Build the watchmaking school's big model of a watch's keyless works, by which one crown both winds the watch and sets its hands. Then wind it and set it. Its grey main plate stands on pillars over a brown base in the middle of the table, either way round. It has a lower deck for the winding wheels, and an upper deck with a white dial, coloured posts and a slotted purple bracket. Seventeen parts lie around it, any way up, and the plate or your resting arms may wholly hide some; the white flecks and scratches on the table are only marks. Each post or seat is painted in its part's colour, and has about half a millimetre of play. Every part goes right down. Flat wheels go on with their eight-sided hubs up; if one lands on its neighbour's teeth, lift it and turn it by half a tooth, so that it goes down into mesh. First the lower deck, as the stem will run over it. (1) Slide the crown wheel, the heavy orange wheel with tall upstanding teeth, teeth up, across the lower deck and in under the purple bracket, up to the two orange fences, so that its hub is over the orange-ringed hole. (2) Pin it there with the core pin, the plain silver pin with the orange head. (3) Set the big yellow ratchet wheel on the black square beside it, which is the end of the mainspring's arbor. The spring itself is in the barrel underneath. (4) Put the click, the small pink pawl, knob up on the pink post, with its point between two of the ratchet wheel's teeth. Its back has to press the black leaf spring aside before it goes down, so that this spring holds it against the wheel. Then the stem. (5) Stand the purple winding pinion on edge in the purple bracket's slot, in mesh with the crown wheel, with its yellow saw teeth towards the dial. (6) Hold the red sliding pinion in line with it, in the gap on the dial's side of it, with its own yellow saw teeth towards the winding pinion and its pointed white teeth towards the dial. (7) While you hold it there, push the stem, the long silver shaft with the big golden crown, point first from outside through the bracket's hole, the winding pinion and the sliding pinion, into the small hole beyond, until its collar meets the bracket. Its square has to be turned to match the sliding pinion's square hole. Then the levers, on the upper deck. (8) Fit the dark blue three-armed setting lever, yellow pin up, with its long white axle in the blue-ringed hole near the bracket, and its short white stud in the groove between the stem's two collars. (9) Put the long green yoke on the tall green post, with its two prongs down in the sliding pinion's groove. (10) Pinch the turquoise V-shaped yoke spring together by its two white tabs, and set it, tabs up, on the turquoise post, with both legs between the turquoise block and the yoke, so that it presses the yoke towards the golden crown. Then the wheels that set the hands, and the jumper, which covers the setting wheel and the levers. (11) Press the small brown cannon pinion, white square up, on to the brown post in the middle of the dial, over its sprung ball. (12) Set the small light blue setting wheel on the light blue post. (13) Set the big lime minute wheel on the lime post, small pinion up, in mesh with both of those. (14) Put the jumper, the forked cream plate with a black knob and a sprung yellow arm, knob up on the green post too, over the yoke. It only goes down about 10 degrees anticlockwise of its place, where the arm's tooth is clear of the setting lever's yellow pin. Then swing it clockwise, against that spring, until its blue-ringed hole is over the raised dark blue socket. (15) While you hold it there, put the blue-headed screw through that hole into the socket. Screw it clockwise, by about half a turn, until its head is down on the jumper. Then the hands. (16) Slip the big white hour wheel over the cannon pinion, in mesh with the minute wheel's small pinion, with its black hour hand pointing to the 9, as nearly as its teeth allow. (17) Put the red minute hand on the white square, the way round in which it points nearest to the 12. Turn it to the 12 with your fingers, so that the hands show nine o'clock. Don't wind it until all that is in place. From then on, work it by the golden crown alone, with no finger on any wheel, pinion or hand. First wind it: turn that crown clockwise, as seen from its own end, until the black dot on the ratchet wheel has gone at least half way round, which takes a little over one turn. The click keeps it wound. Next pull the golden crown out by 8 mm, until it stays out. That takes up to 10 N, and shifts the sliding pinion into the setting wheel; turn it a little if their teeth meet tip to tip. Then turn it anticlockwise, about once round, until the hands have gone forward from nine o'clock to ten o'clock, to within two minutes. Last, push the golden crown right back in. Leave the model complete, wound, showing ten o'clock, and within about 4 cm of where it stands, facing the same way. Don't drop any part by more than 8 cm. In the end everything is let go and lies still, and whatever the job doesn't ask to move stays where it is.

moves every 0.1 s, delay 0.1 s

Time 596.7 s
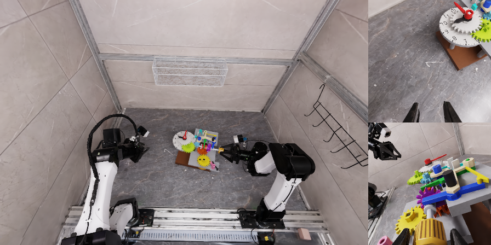C549 R554682361402501521521511597046 L459661351546568557577501437028

R500501500580499483500
R500501500579499483500
R500501500579499483500
R500502500578499483500
R500502500578499483500
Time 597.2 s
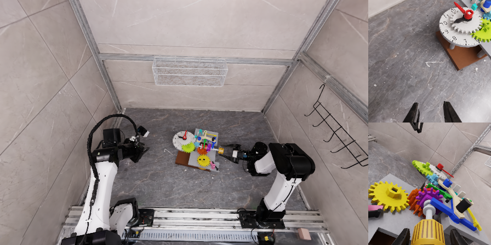C549 R554682361402502522512422562046 L459661351546568557577501437028

R500502500578499483500
R500502500577499483500
R500502500577498484500
R500502500555499488500
R500501500533499493500
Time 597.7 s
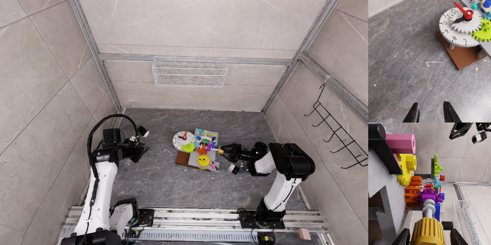C549 R554682361403503523494401484046 L459661351546568557577501437028

R500501500516499496500
R500501500507499498500
R500501500502499499476
R500501500500499500476
R500500500498499500487
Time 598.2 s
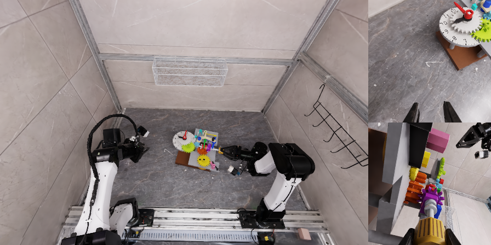C549 R554683361403503523490405470034 L459661351546568557577501437028

R500500499498499500489
R500500499498499500489
R500500499498500500489
R500500499476500505490
R500500499454500510490
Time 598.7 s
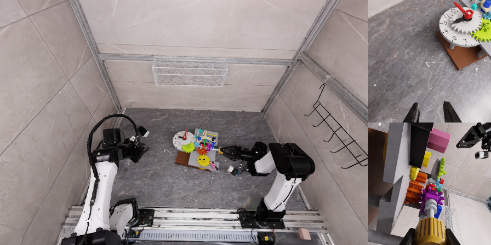C549 R554683361403503523492403478034 L459661351546568557577501437028

R500500499436501513490
R500500500427501515490
R500499500422501516490
R500499500419501517490
R500499500418502517490
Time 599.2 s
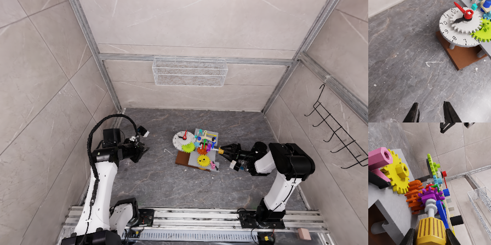C549 R554682361402503521510419558034 L459661351546568557577501437028

R500499500417502517490
R500499500418502517490
R500499500417502517490
R500499500417502517490
R500499500417502517490
